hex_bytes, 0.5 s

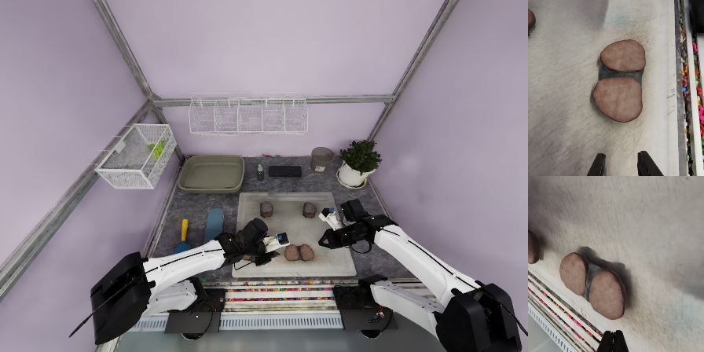R 228 703 230, -55 84 4, 81 52 25, 0. L 43 706 201, 68 73 10, 16 -1 -99, 23. Camera 795, 0 77 63, 100 1 0

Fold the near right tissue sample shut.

7736D5A1E7F97E57EAFFF6BD8479DB8377F37C4BFA
